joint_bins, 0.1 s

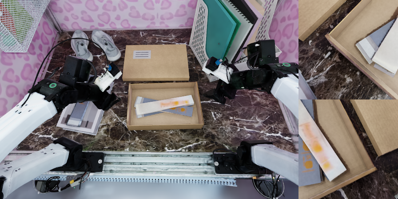R joints 4 62 45 -43 -35 -56, 250 -190 163, 37 60 -71, 91 -40 13, 89. L joints -23 55 39 -38 13 21, 225 169 143, 44 -43 -79, -73 -69 -3, 67. Camera -119 1 713, 49 5 -87, 2 -100 -4

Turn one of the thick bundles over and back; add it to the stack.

128 128 128 128 128 128 255 119 141 136 130 131 133 195
